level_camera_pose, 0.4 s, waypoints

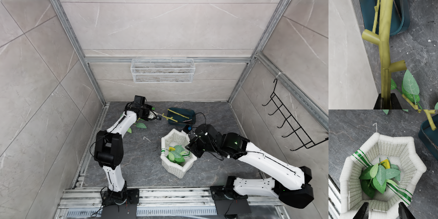R 136 642 314, -47 79 40, 65 0 76, 37. L -74 726 598, 46 71 54, -29 69 -66, 9. Camera 902, 1 76 65, 100 -1 0
R534661328453579540565500576037 L482681399546571554471569434009

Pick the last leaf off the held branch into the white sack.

R533663329455580539566501575038 L491685411530571564470570436000
